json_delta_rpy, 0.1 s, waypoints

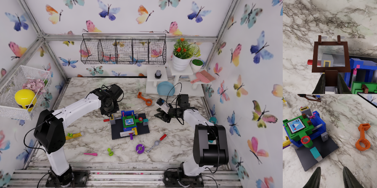R 340 -182 131, 34 74 -58, 91 -42 0, 37. L 348 105 141, 33 7 -94, 31 -95 4, 21. Camera -125 -75 881, 63 -1 -77, 0 -100 1

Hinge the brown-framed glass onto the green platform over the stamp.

{"right": {"position": {"x": -0.1, "y": -1.0, "z": -0.6}, "rotation": {"roll": 0.0, "pitch": 0.1, "yaw": -0.1}}, "left": {"position": {"x": -27.0, "y": -19.9, "z": 12.6}, "rotation": {"roll": 1.6, "pitch": 2.0, "yaw": 1.2}, "grip": 0.00}}
